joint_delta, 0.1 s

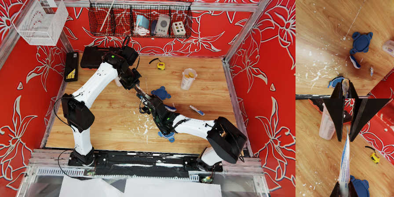R joints 55 90 45 20 26 -17, 318 6 149, 84 40 -38, 54 -71 45, 14. L joints -31 112 113 -75 13 -68, 357 60 194, 14 -34 -93, 57 -74 35, 11. Camera -112 -10 908, 48 1 -88, 4 -100 1

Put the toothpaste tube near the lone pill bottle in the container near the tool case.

R499500500500499500486 L501498499501504500489
